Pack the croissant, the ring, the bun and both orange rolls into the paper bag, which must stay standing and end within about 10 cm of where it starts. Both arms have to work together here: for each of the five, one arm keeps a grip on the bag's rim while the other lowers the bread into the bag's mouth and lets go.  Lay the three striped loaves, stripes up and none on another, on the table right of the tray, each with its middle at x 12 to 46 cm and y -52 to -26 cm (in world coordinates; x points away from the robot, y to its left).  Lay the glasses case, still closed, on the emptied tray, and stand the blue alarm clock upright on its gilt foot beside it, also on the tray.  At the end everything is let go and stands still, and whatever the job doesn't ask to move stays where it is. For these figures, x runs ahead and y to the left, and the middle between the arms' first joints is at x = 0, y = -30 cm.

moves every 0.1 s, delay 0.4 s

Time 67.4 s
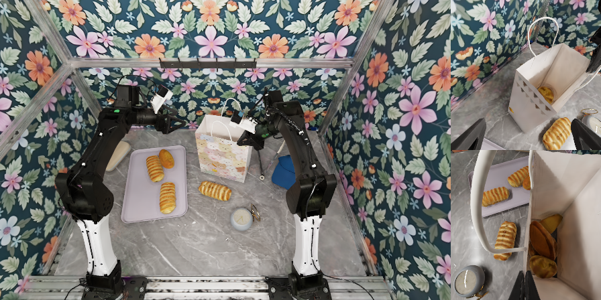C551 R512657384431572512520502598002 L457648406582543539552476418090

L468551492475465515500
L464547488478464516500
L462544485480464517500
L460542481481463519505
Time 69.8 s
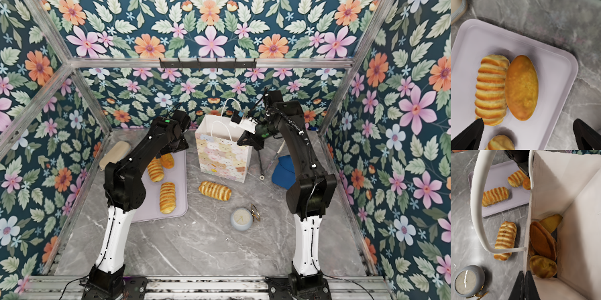C551 R512657384431572512520502598002 L437696404469589533586512549094

L501492504503500499500
L501491504503500499500
L501492504503500499500
L501492504
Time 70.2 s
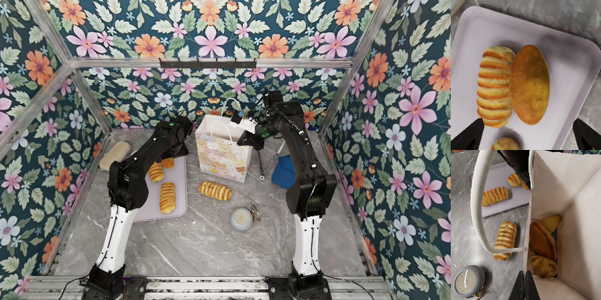C551 R512657384431572512520502598002 L435702401464589527585520548094

L502492503
L501492503
L501493502
L501494501
L500496500
L500497499
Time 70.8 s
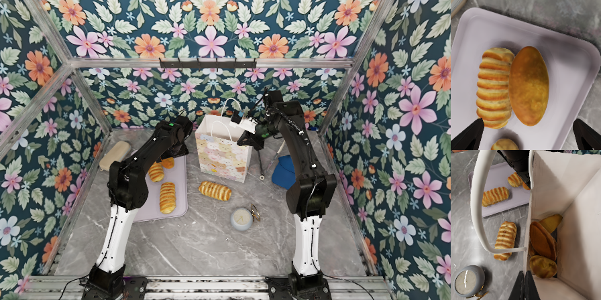C551 R512657384431572512520502598002 L435701402464589528585519548094

L500497499
L500497499
L500497499
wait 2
L500503499
